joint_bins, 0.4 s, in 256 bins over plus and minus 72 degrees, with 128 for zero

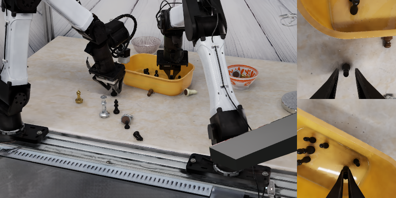R joints 33 135 108 -44 5 16, 459 -35 36, 33 10 -94, 27 -96 0, 12. L joints -31 102 56 -24 -5 -15, 326 126 29, 33 -9 -94, -26 -97 1, 37. Camera -965 -406 731, 84 27 -47, 30 -95 0

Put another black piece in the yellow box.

128 128 128 128 128 128 0 128 128 128 128 128 129 102
